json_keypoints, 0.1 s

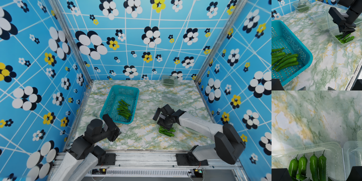R 215 -169 43, 24 20 -95, 87 -47 13, 37. L 132 180 175, 55 -66 -51, -77 -64 0, 44. Camera -123 60 875, 64 1 -77, 0 -100 -1
{"right": {"points": [186.0, -193.1, 157.0, 190.5, -156.1, 39.5, 240.0, -182.9, 46.6]}, "left": {"points": [66.1, 259.0, 237.1, 107.7, 159.6, 175.3, 156.7, 200.7, 175.3]}}

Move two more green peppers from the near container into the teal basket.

{"right": {"points": [187.9, -190.6, 145.5, 194.1, -152.0, 28.5, 243.8, -179.0, 36.1]}, "left": {"points": [66.0, 259.0, 237.1, 107.7, 159.7, 175.2, 156.5, 200.6, 175.3]}}
